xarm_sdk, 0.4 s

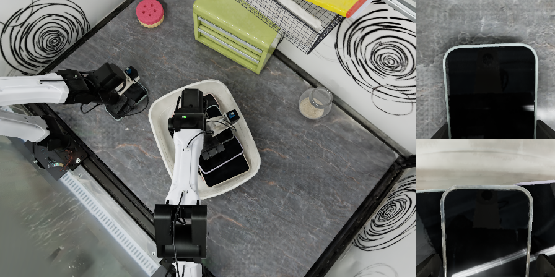R 350 -58 67, 31 -14 -94, -37 -93 1, 94. L 253 257 16, 34 0 -94, 0 -100 0, 74. Camera 187 -200 902, 18 17 -97, 68 -73 0
right.set_servo_cartesian([350.4, -58.1, 66.6, 179.3, -19.8, -21.6])
right.set_gripper_position(850)
left.set_servo_cartesian([252.6, 256.8, 16.2, 179.9, -19.8, -0.1])
left.set_gripper_position(668)

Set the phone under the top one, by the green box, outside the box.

right.set_servo_cartesian([349.5, -56.7, 66.0, 179.5, -19.4, -21.6])
right.set_gripper_position(564)
left.set_servo_cartesian([250.3, 256.8, 13.8, 179.9, -19.1, -0.2])
left.set_gripper_position(850)
